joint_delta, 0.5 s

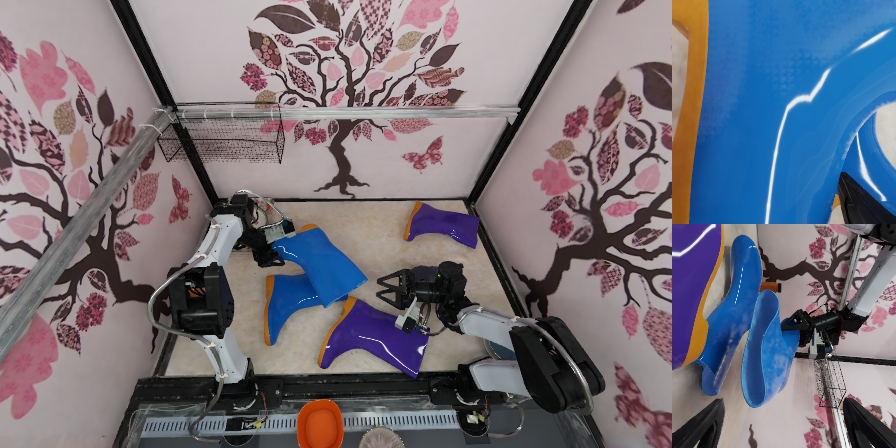R joints 16 75 19 44 -64 -103, 228 -79 172, 15 98 -9, -3 10 99, 86. L joints 1 105 90 -67 28 70, 371 237 146, 14 -46 -87, -94 -34 3, 79. Camera -123 60 882, 64 -1 -77, -2 -100 0

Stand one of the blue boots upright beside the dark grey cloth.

R504504511482493491499 L503471499485538506459
